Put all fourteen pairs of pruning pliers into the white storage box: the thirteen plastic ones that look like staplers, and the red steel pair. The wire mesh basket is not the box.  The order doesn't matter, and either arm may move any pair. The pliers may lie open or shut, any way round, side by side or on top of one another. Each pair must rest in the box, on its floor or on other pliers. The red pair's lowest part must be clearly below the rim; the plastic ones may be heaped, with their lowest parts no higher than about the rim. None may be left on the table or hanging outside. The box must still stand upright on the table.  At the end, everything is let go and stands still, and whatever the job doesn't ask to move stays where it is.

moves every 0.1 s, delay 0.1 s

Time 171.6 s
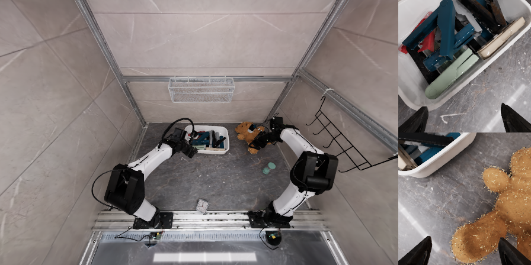C550 R593663369464588532569502573079 L489662358540580544573500432085

done
